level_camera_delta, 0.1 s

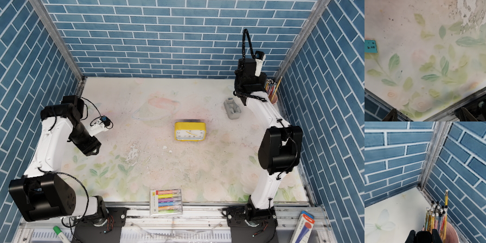R 363 654 649, 65 34 68, 76 -27 -59, 15. L -351 749 333, 0 100 0, 76 0 -65, 63. Camera 909, 2 85 52, 100 -2 0

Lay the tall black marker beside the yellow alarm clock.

R501489488500503500497 L500500500500500500501
